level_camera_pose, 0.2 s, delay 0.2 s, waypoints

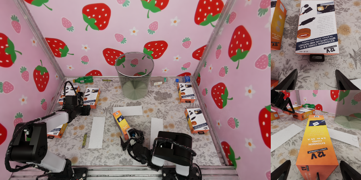R -44 817 322, -51 26 82, 85 0 53, 94. L -351 813 503, 4 77 64, 100 0 -7, 72. Camera 885, 0 77 63, 100 0 0
R489704330449526582585500553094 L412703376504577564600500493072

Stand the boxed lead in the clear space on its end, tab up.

R485704336448520583585500553091 L412703376504577564600500494072
